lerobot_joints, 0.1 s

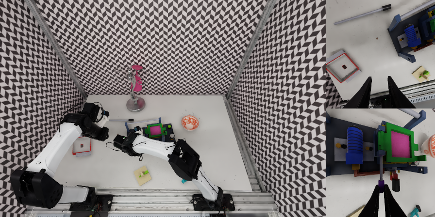R joints 64 125 105 -70 33 51, 266 37 81, 48 -24 -84, 14 -93 35, 11. L joints -7 80 73 -68 2 8, 286 264 167, 25 -6 -97, -26 -97 0, 33. Camera -107 -60 880, 63 0 -77, 0 -100 -1
{"right_j1.pos": 64.4, "right_j2.pos": 125.3, "right_j3.pos": 104.8, "right_j4.pos": -69.6, "right_j5.pos": 33.0, "right_j6.pos": 50.7, "right_grip.pos": 13, "left_j1.pos": -7.2, "left_j2.pos": 79.6, "left_j3.pos": 73.1, "left_j4.pos": -68.0, "left_j5.pos": 1.7, "left_j6.pos": 7.6, "left_grip.pos": 37}

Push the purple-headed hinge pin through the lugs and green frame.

{"right_j1.pos": 65.0, "right_j2.pos": 122.8, "right_j3.pos": 99.7, "right_j4.pos": -64.2, "right_j5.pos": 35.2, "right_j6.pos": 49.6, "right_grip.pos": 1, "left_j1.pos": -7.2, "left_j2.pos": 79.6, "left_j3.pos": 73.1, "left_j4.pos": -68.0, "left_j5.pos": 1.7, "left_j6.pos": 7.6, "left_grip.pos": 37}
